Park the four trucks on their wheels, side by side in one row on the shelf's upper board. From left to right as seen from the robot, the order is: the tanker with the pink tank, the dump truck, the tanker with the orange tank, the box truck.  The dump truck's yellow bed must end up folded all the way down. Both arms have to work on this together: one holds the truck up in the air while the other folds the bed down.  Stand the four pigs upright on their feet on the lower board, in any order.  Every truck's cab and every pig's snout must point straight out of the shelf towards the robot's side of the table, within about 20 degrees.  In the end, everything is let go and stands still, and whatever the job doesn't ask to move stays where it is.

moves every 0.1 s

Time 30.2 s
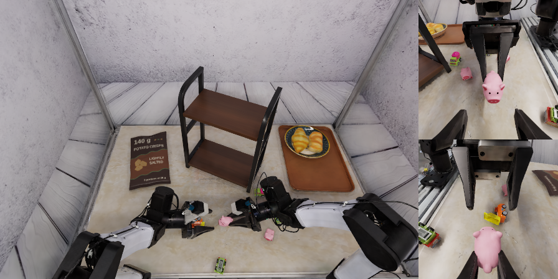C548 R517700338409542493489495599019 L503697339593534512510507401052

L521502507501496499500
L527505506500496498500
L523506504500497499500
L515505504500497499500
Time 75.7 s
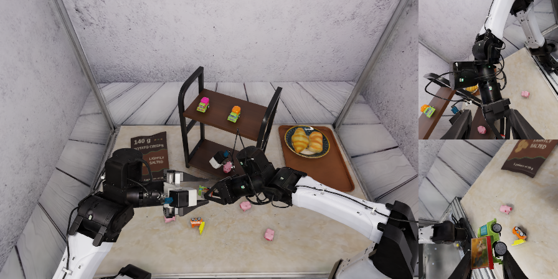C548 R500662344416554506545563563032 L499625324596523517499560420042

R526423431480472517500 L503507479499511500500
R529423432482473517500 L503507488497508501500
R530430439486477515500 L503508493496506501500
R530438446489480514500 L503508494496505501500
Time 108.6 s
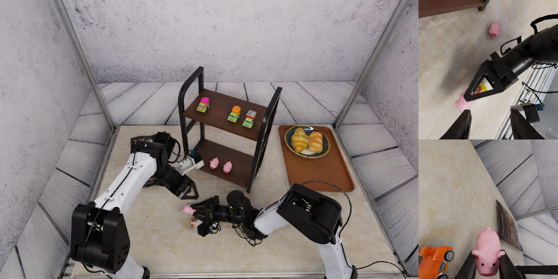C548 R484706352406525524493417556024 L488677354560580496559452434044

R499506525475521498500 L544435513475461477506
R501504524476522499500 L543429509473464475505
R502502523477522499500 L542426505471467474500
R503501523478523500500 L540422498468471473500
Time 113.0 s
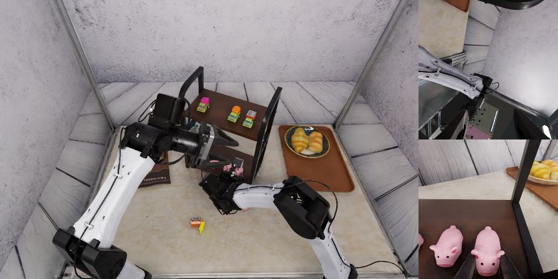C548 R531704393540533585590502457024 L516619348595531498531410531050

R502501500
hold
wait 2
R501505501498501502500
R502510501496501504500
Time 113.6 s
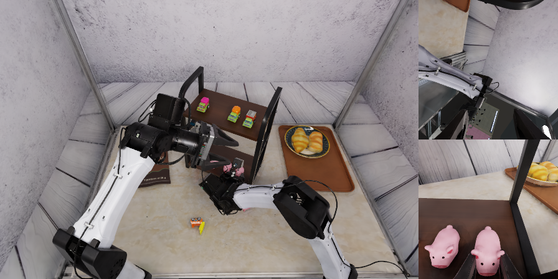C548 R532704393542533585590500456024 L516619348595531498531410531050

R502512502495501504500
R500511502496500504500
R497507502497500505500
R495504501498499505500
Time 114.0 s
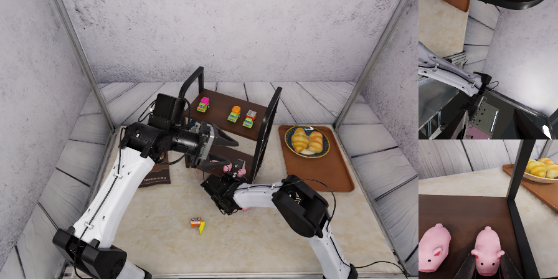C548 R534707394543535583589498455024 L516619348595531498531410531050

R495503501498499504524
R495503501498499504524
R495503501498499504515
R495503501498499504500
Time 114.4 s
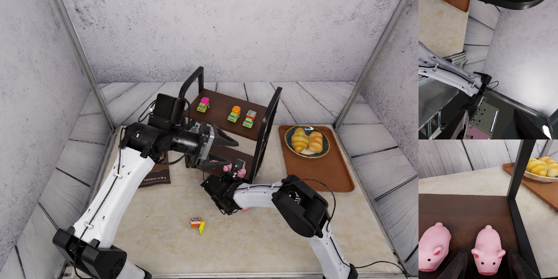C548 R533707394543536583589499455047 L516619348595531498531410531050

R496501499498500503500
R497499497
R497497491
R497495486498500500500
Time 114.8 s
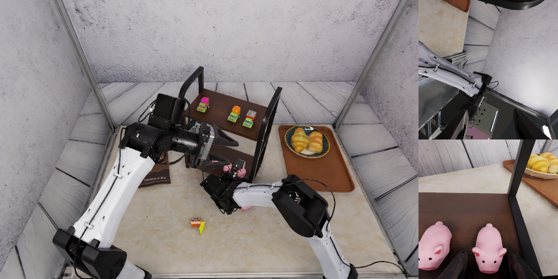C548 R534708393543538582589499454047 L516619348595532498531410531050

R494490481497499498500
R490485476496498498500
R486481473492495496500
R488478471488494495500
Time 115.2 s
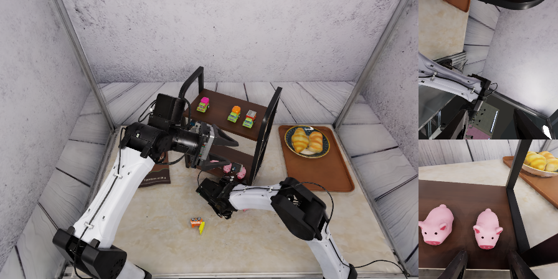C548 R531708387543541580590492457047 L516619348595532498531410531050

R492477472483492493500
R495475472480491492500
R498475469478489491500
R499476466475488490500
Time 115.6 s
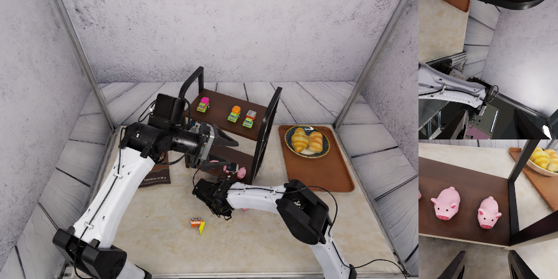C548 R528705380540553575592479466047 L516619348595532498531410531050

R501476463474486489500
R502475462473486489500
R505478464473484489500
R505480466473484490500
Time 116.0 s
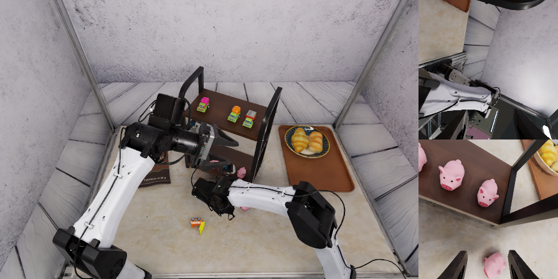C548 R528701371537567564592464484047 L516619348595532498531410531050

R507487472474482492500
R506492477475482494500
R507498482476481496500
R509502484476480497500
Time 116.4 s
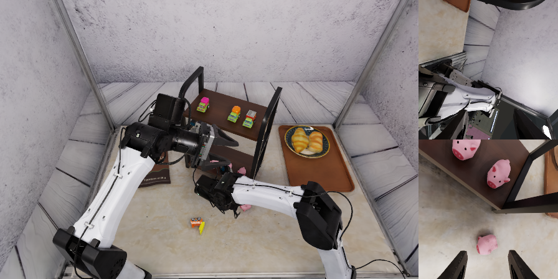C548 R529702366533579552590457508047 L516619348595532498531410531050

R512505485476479498500
R511505485476478499500
R507502483477477502500
R505499482477476503500
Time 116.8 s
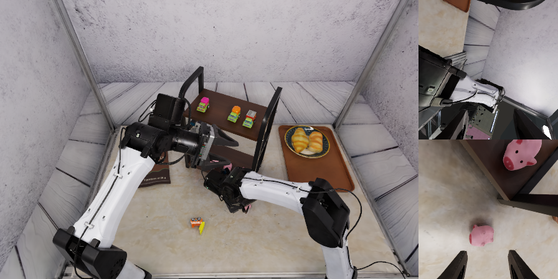C548 R533706362527589537585460533047 L516619348595532498531410531050

R504492478478475505500
R503487476478475506500
R503481472478475507500
R503477469479475507500
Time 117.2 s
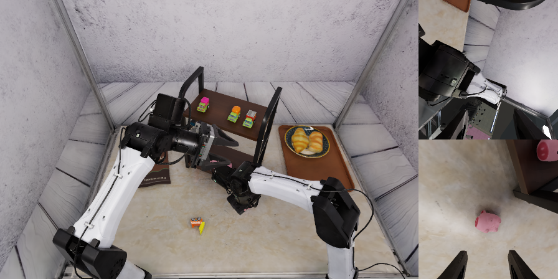C548 R534705357517596522578473557047 L516619348595532498531410531050

R508472469480476507500
R512467471482478507500
R526461475485482506500
R536456478488485504500
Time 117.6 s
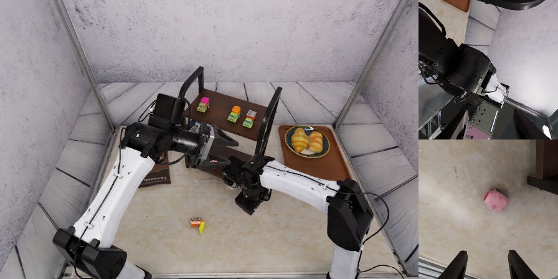C548 R539698352510599509568487572047 L516619348595532498531410531050

R549453479490489502500
R557452477492491500500
R556458475492491501500
R551465473491490503500
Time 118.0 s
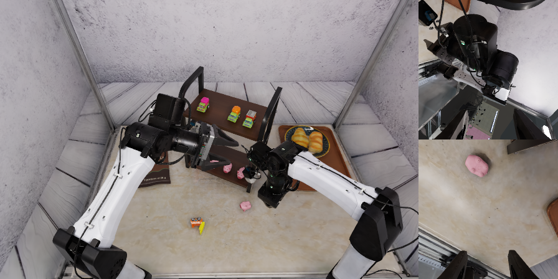C548 R556684350508600505566491575047 L516619348595532498531410531050

R535482476489485507500
R521496479488482510500
R503512486487477515500
R490521492488474519500
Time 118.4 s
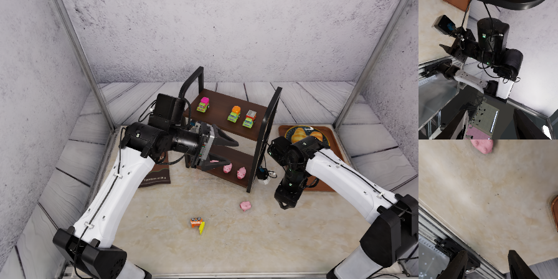C548 R564683347501600495557504582047 L516619348595532498531410531050

R483525498490473524500
R479529503491473526500
R479531505493473528500
R478530505496473530500
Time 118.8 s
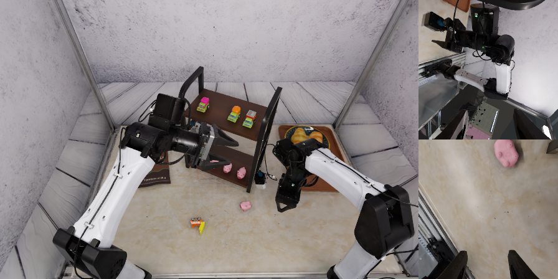C548 R562693349483597483536522591047 L516619348595532498531410531050

R479527504499473532500
R479525505501474534500
R479522506504475536500
R479520506505477537500
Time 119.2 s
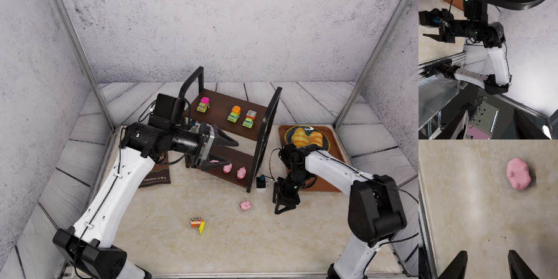C548 R560702351462589476510530595047 L516619348595532498531410531050

R477513508508479537500
R474508511509480538500
R472501515511482537500
R471497517511484537500
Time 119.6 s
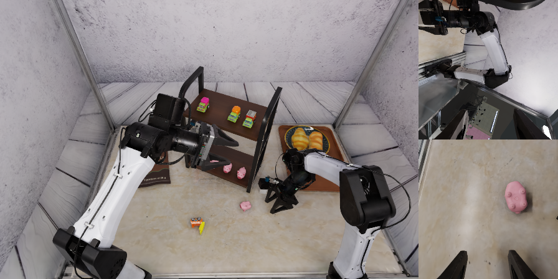C548 R556708356442576472486524596047 L516619348595532498531410531050

R471492521513487535500
R473489524514490534500
R478489520512492529500
R482490517510494525500
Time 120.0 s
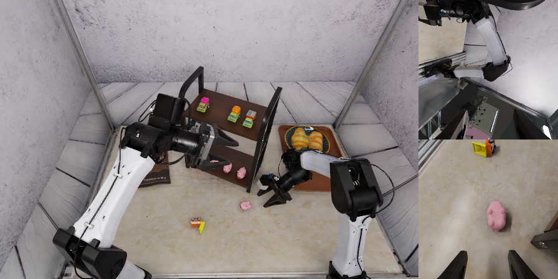C548 R550710363426562473472508596047 L516619348595532498531410531050

R487491510506496519500
R490491505503498514500
R492491501501499510500
R493490499501500508500
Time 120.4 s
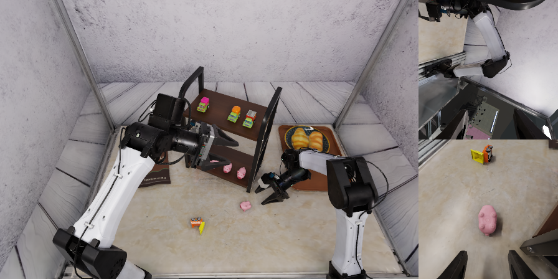C548 R549710365422557474470502595047 L516619348595532498531410531050

R494490498500500507500
R495491498500500507500
R495491497499500506500
R496492496499500505500
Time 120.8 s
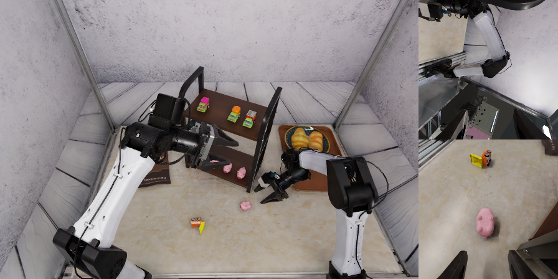C548 R548709366420554475470500595047 L516619348595532498531410531050

R497494496498500503500
R499496496
R499498496
R500499497
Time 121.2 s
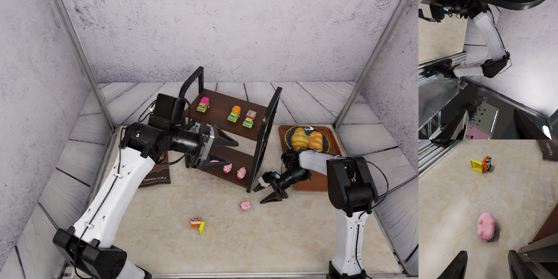C548 R548708365418552474470500595047 L516619348595532498531410531050

hold
hold
hold
hold
R498505502502501500505
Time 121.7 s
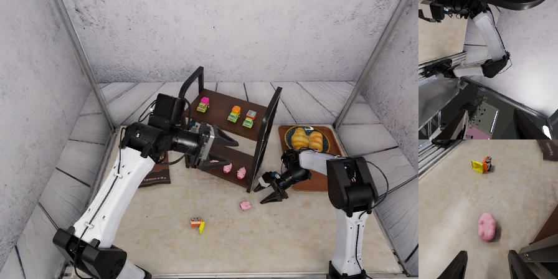C548 R548708365418552474470501595048 L516619348595532498531410531050

R495510505503502500505
R489519504504502500500
R483524504504503500500
R478525500503502500500
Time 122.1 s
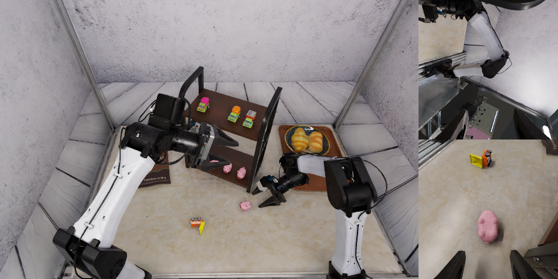C548 R546713363419552475471500596051 L516619348595532498531410531050

R475522498502502501500
R480515500501502501500
R486510502
R492506505501501501500
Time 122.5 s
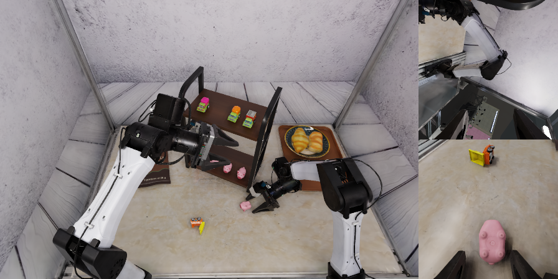C548 R541718361419553475471501596051 L516619348595532498531410531050

R495504504
R496503503501500501496
R496503503
R496503503500500501492
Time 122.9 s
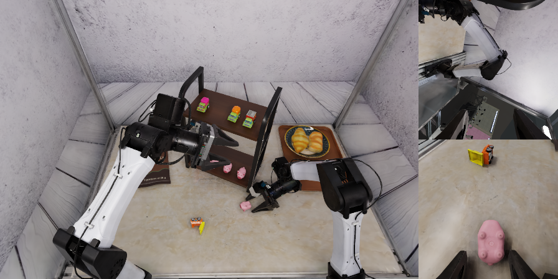C548 R540718361419552475471500596047 L516619348595532498531410531050

R496503503500500501495
R497503503500500500472
R497502503501501500475
R498500503501501500487
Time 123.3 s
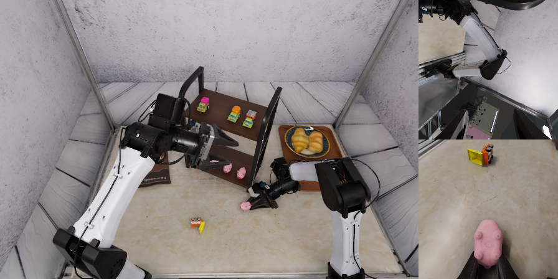C548 R539719361418552475471500596019 L516619348595532498531410531050

R500500502
R501496500499500500500
R501492498
R501483499500500499500
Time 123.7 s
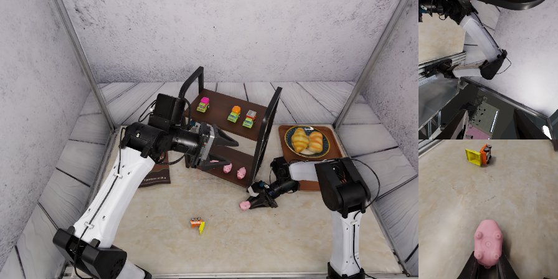C548 R539718362418552476472501596019 L516619348595532498531410531050

R501475499
R499462502507501499500
R498451504513501500500
R496445504520502500500
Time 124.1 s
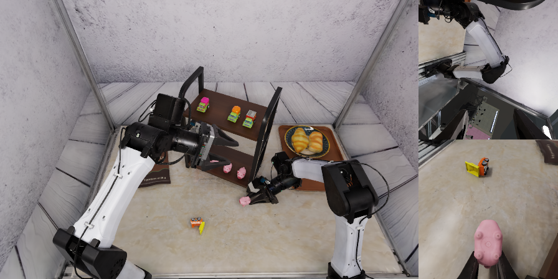C548 R538708363417552480472493596019 L516620348595532498531410531050

R496449501523503499500
R497455498525505499500
R497456499527506499500
R498452500529507501500
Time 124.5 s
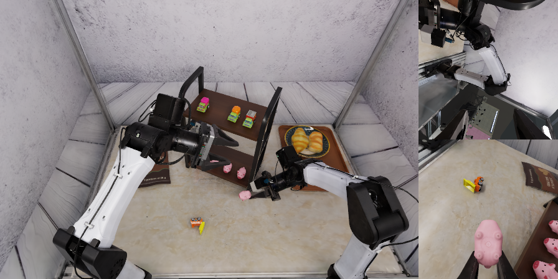C548 R536693360415553493475471592019 L516620348595532498531410531050

R498448501531509503500
R499441498533510506500
R500436496535511509500
R499428497537513513500
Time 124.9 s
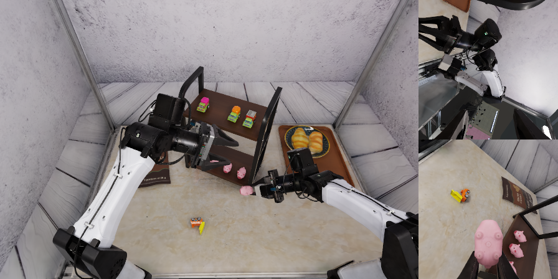C548 R535676355412545513483443581019 L516620348595532498531410531050

R499423499538514516500
R496416503537514520500
R495410506536514523500
R494407506533512525500
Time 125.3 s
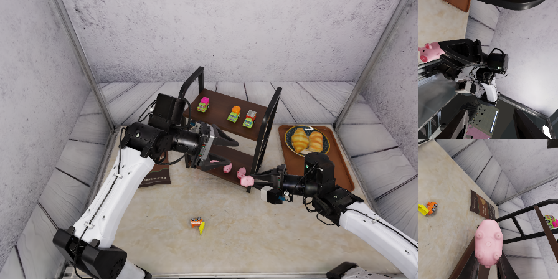C548 R532654351407520530501419558019 L516620348595532498531410531050

R494406504530511527500
R498415501525510526500
R501424497521508524500
R506440497517508519500
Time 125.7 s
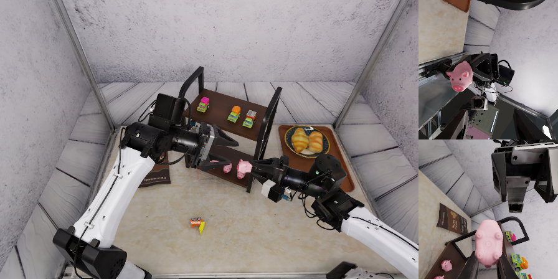C548 R528636350406495533519411542019 L516620348595532498531410531050

R507453497513507514500
R509466499510507510500
R509474501507507508500
R509477502507507507500
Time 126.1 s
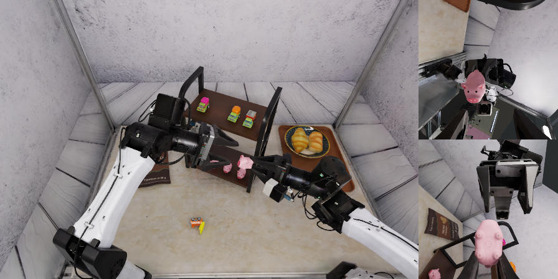C548 R528631349406489533524411538019 L516620348595532498531410531050

R509479502506507506500
R509480502506506506500
R509481502506506506500
R508483502505505505500
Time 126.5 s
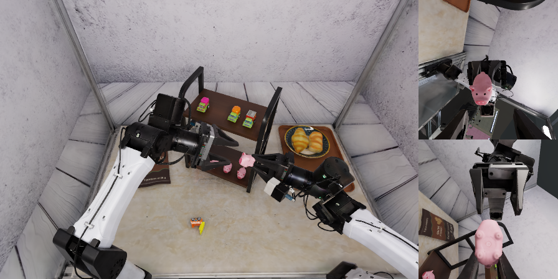C548 R529627349408484535528410535019 L516620348595532498531410531050

R505490503503504503500
R503497503501503501500
R501501503
R501502502
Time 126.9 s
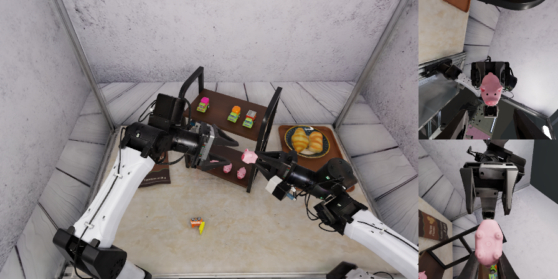C548 R530625350409482538531410532019 L516620348595532498531410531050

R500502501
R500502500
R499502500
R499502500
R499502500
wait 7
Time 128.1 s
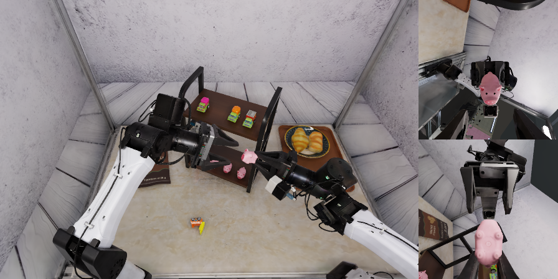C548 R530625350409482538531411532019 L516619348595532498531410531050

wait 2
L504499502501500499500
L508499504501500498500
L517502504501501497500
L524506504500501497500
L527509502499501498500
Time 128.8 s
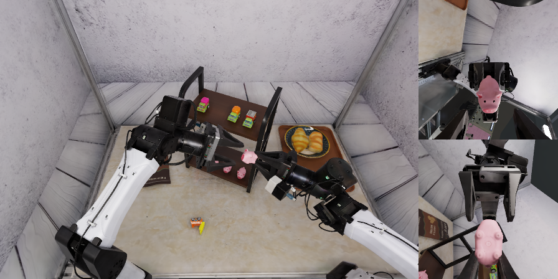C548 R530626350409482538531410532019 L520621348595530496530410530050

L525507502
L518505502500499499500
L513503502
L507501503500499499500
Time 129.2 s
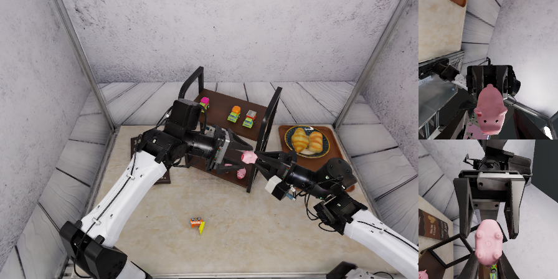C548 R530626350409482538531410532019 L525623348595530495530410531050

L505501502
L503501502
L503502502
L503502501500500500493
